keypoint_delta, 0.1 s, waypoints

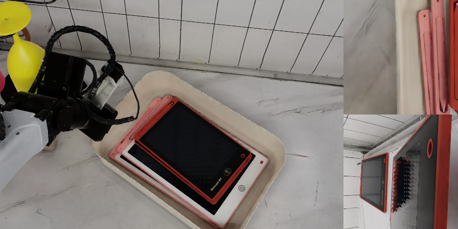R 446 678 90, 58 49 66, -7 83 -55, 35. L -130 690 401, 35 82 45, 80 -1 -60, 3. Camera 766, 1 86 51, 100 -1 0

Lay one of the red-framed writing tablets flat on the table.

R500510504500491504500500501 L501500500495500502502500497
